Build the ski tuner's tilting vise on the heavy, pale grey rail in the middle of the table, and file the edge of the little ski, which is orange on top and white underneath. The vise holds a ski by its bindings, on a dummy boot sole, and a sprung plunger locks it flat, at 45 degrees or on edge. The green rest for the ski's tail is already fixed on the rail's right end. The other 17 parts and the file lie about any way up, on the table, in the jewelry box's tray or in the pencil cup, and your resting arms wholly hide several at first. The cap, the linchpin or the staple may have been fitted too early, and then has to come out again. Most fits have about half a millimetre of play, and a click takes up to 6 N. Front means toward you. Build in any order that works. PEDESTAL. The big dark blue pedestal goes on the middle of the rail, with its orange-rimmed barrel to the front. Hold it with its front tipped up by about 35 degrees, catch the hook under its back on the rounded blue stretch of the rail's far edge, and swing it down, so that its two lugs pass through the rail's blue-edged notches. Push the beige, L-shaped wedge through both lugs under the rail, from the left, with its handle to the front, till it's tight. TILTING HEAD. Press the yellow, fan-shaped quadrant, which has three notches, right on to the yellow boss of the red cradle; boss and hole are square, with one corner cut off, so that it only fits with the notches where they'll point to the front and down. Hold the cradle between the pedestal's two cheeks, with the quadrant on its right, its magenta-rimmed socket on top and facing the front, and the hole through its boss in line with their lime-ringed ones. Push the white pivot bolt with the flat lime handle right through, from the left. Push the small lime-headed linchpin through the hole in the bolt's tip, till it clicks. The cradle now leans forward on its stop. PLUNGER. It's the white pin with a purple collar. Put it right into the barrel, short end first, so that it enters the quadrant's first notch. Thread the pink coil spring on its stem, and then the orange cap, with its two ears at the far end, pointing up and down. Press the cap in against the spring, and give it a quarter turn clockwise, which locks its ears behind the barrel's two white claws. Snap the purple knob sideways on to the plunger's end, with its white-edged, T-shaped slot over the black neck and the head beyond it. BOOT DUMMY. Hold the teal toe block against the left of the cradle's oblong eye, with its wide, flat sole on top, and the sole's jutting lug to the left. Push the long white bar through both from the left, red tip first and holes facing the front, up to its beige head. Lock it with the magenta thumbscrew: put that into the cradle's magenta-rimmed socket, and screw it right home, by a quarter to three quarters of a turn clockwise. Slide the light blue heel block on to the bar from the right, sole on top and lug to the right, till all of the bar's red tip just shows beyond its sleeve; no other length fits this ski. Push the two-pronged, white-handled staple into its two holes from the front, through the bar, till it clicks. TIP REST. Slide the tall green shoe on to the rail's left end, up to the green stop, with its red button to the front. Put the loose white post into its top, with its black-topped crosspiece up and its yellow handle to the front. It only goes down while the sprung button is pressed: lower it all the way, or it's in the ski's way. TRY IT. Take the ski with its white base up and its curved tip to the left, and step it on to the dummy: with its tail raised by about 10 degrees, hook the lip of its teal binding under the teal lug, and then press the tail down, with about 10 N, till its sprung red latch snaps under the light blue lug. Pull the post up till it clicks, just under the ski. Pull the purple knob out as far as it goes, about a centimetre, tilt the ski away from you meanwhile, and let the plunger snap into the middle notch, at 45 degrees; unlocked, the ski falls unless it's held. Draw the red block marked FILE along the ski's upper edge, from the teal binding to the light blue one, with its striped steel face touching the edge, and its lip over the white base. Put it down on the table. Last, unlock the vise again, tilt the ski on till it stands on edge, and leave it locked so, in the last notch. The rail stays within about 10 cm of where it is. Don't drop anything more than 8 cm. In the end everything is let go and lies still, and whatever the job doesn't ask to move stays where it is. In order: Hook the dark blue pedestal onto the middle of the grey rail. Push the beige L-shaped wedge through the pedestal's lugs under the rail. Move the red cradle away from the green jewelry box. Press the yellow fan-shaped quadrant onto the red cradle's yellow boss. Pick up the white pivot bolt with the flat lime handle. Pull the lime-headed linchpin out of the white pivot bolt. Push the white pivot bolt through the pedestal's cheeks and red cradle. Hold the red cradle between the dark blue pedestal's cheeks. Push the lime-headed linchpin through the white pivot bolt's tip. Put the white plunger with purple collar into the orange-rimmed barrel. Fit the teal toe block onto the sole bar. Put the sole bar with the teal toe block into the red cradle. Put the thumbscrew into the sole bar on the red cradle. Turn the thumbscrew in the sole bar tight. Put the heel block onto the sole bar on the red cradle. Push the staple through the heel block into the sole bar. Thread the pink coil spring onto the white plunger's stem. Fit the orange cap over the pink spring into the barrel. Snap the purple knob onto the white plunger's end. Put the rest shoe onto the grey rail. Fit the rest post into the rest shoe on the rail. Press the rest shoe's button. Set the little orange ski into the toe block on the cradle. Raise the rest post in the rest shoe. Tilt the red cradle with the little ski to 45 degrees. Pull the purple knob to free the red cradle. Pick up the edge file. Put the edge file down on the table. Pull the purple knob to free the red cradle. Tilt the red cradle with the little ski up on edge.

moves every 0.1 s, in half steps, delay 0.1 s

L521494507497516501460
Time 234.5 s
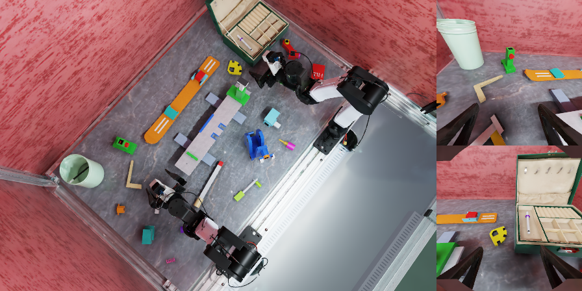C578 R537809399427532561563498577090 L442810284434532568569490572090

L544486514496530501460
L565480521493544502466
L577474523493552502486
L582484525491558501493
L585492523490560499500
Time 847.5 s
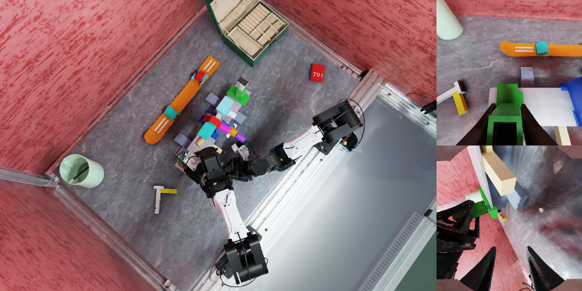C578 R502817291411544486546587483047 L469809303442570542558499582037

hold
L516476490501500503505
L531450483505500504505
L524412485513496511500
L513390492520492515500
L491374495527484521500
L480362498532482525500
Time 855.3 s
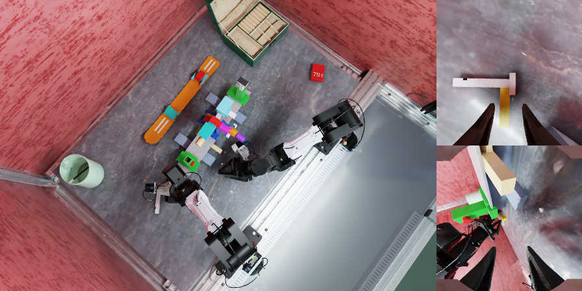C578 R502817291411544486546587483047 L449826277451587505502495600041

L500526494
L502520492
L507518492494504498500
L507514490494504498500
L510514489494502498500
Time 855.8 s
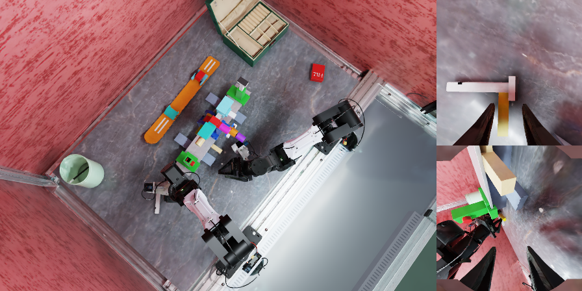C578 R502817291411544486546587483047 L448828277451587505502495600041

L510514489494502498500
L510514489494502498500
L509512490494502498500
L506508494
L503504497
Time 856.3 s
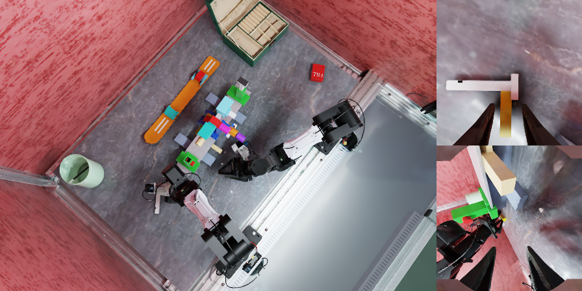C578 R502817291411544486546587483047 L449829276452587504503497600041

hold
hold
hold
hold
L499500497500500500460
L499498497500500500460
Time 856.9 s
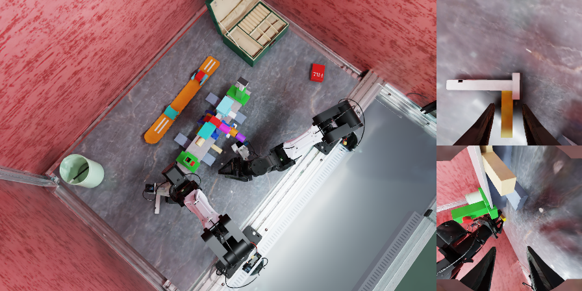C578 R502817291411544486546587483047 L449830276452588504503497600020

L501498498500500500480
L500498500500500500485
L500498500500500500485
L500498500500500500485
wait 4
R481490479503510505460 L500474500
R463480459503520511460 L500448500502500501490
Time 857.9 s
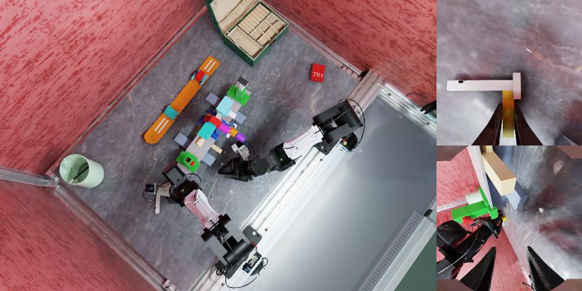C578 R502817291411544486546587483026 L449830276452588504503498600015

R456476454504524514474 L500438500
R458464449505528518495 L496408518516498501490
R464456463508534521500 L496390530530496499490
R464436469510538528500 L500378540541496496490
R471424474510538533500 L504374545551494493490
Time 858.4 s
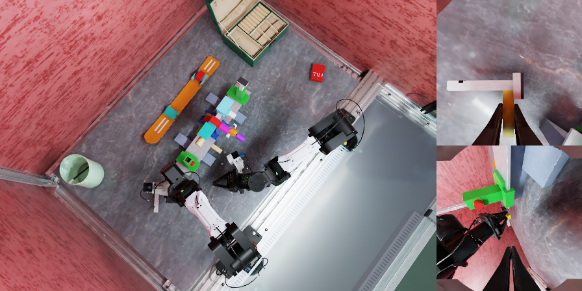C578 R493806279405530499529593479000 L449816278452587510503490599015

R479420487512540533500 L507376549554494490490
R482418496512542535500 L511378552557494487490
R481438515514542530500 L513382550557496487490
R480456529517542525500 L514386547554498488490
R485478535515536518500 L514402540547500490490
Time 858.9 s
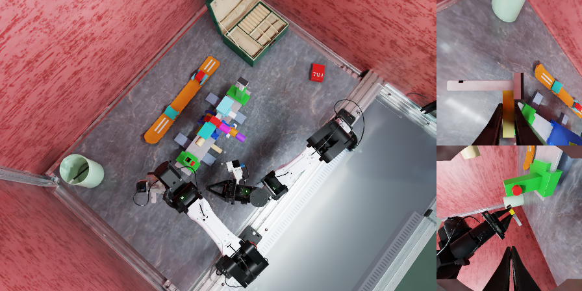C578 R488791277402508520504598480000 L449796286455583533498462592015

R480506548520534511500 L512404540545502489490
R474528561522532505500 L512400540547504490490
R471538562522528503500 L510402539544504493490
R472550569521524499500 L513398538545504496490
R475552565520520496500 L515396538547506496490
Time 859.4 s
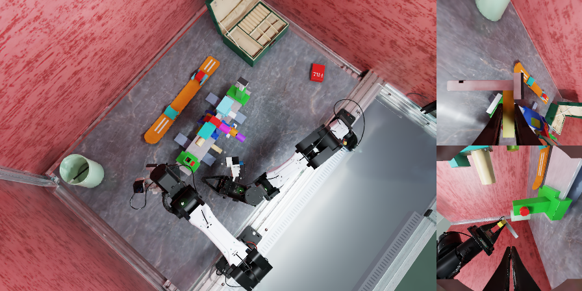C578 R484796287407501537498600492000 L450784291459577549495444583015

R477554558519516493500 L514396536548506494490
R486542537514510494500 L515386538554508494490
R492528518510506495500 L517376543560510496490
R497516503505502497500 L523374545566514496490
R498514499 L527372547570518499490
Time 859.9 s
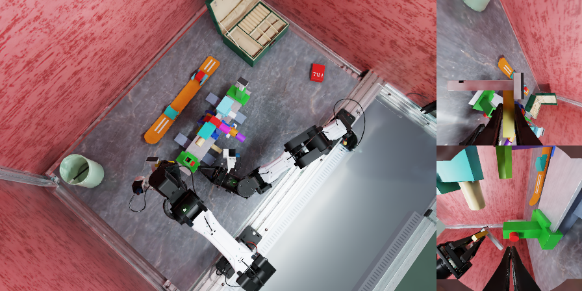C578 R481800295410499543498600499000 L453773295465566567491427568015

R498516499 L533384542570522499490
R499516497505502497500 L539402536566526498490
R498516499 L545424529564530497490
R498512499 L551430525563534499490
L557442518565538502490
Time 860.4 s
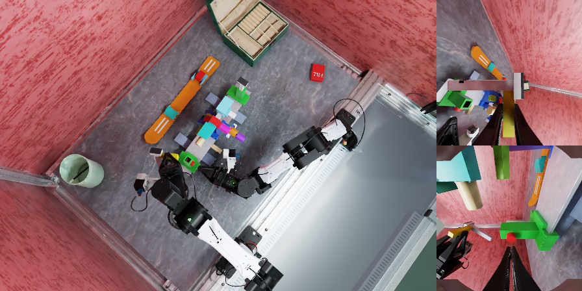C578 R481803295410500544500600501000 L459765299476543587491410543015

R499494497 L563446514563540506490
R499494497 L570460506562544510490
L573468501559546513490
L559456498549538516490
L552454496543534518490
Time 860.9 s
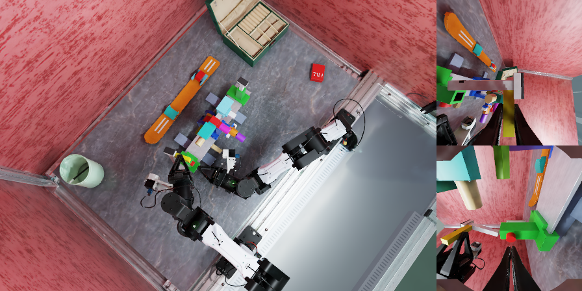C578 R481802295410499544499600501000 L469773299494521598489403520015

L546450494538530521490
L543468491532526519490
L541476490526524517490
L532472493522520516490
L527472494520518515490
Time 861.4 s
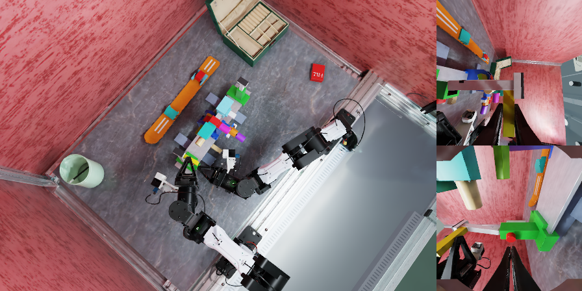C578 R481802295410499544499600501000 L474773298504508600494401508016

L525476493518516514490
L524480491515516513490
L521484492513514511490
L519486493511512510490
L519492493511512510490
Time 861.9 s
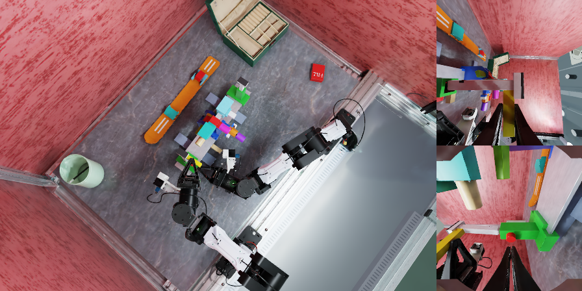C578 R481802295410499544499600501000 L477774297508504600496400504016

L516488495510510509490
L514482496510510509490
L511480497510508509490
L509480497508508509490
L509482497508508509490
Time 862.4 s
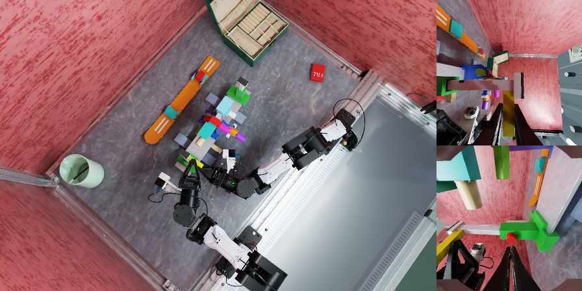C578 R481802295410499544499600501000 L477774297509503600497400503016

L509482497508508509490
L509484497506506508490
L507488498504504506490
L503494499
L501496498
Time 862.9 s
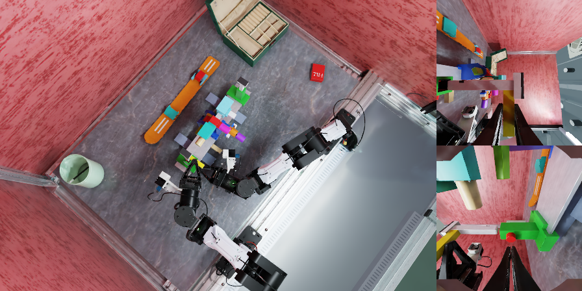C578 R481802295410499544499600501000 L479772296513500599501400500016

hold
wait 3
L498508499
L497512497
L497514497499500497490
L496510499
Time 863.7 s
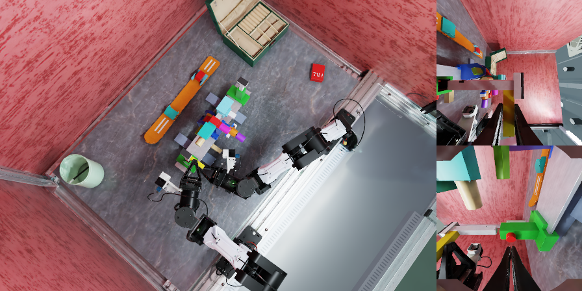C578 R481802295410499544499600501000 L478773296512500599501400500016

L497506501
hold
hold
hold
hold
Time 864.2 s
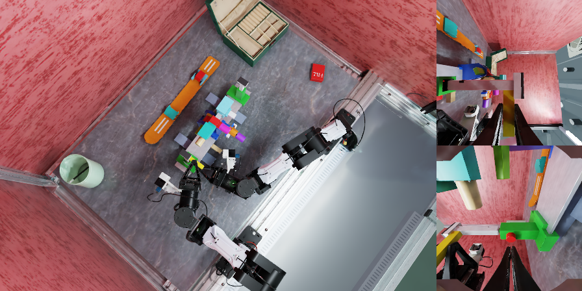C578 R481802295410499544499600501000 L478774296513500599500400500016

L500504500
L500506500
L500508500
L500510500
L500508500
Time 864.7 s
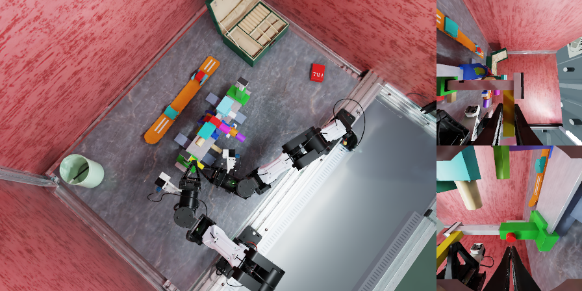C578 R481802295410499544499600501000 L478775296513500599500400500016

L500508500
L500506500
L500508500
L500508500
L500508500
